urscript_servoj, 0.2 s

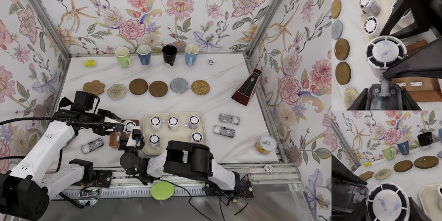R joints 85 127 60 66 72 22, 199 136 122, 98 22 -1, 20 -91 -35, 53. L joints -9 57 42 -49 29 93, 213 193 132, 32 -54 -78, -87 17 -46, 43. Camera -137 -41 878, 50 3 -87, 7 -100 0
servoj([1.4874, 2.2128, 1.0538, 1.1514, 1.2575, 0.3812]) # right
rq_move(113) # right
servoj([-0.1530, 1.0002, 0.7336, -0.8502, 0.5066, 1.6216]) # left
rq_move(141) # left

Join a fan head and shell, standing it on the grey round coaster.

servoj([1.4886, 2.2023, 1.0441, 1.1288, 1.2588, 0.3666]) # right
rq_move(222) # right
servoj([-0.1571, 0.9897, 0.7272, -0.8500, 0.5193, 1.6211]) # left
rq_move(255) # left
